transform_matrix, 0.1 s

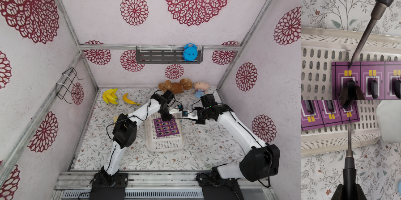R 322 -193 172, 37 31 -87, 93 -6 37, 15. L 344 -55 126, 5 -40 -92, -99 -16 1, 10. Camera -126 81 886, 64 -1 -77, -1 -100 1
right matrix: -0.067 0.926 0.371 0.322 0.948 -0.057 0.314 -0.193 0.312 0.373 -0.874 0.172; gripper: 0.015
left matrix: 0.151 -0.987 0.054 0.344 -0.903 -0.160 -0.398 -0.055 0.401 0.011 -0.916 0.126; gripper: 0.010

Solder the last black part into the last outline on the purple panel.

right matrix: -0.082 0.923 0.376 0.321 0.945 -0.047 0.323 -0.195 0.316 0.382 -0.869 0.182; gripper: 0.000
left matrix: 0.142 -0.987 0.073 0.348 -0.892 -0.160 -0.423 -0.060 0.429 -0.005 -0.903 0.133; gripper: 0.006
